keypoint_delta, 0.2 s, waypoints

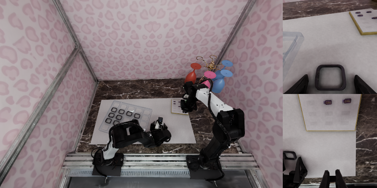R 273 767 415, -9 100 -3, 98 8 -18, 12. L 94 872 369, 20 46 87, 97 2 -23, 75. Camera 887, -4 79 61, 100 5 0

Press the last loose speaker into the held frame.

R500500500512501498488499502 L501498501503500500494499501
